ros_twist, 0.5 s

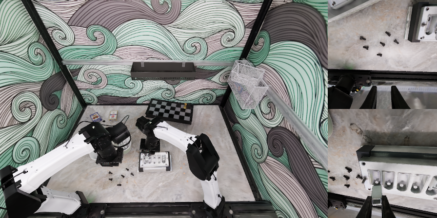R 249 17 113, -10 23 -97, -1 -97 -23, 14. L 156 152 200, 1 0 -100, 4 -100 0, 21. Camera -123 -65 854, 69 -1 -72, 0 -100 1

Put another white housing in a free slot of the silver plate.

right_twist: {linear: {x: -0.001, y: -0.001, z: -0.001}, angular: {x: 0.01, y: -0.01, z: 0.00}}
right_gripper: {position: 0.000}
left_twist: {linear: {x: 0.000, y: 0.000, z: 0.000}, angular: {x: 0.00, y: 0.00, z: 0.00}}
left_gripper: {position: 0.020}
